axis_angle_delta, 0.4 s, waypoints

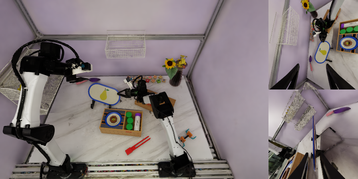R 486 35 87, 0 100 -7, 69 -5 -73, 29. L 385 177 398, 51 -54 -67, -81 -5 -58, 64. Camera -125 -61 881, 63 -2 -77, -2 -100 0

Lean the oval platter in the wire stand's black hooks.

right position: -1.0 1.2 -1.0; rotation: 0.07 0.65 -0.76 0.7; gripper: 2.6
left rotation: 0.10 0.90 0.42 0.1; gripper: 6.5
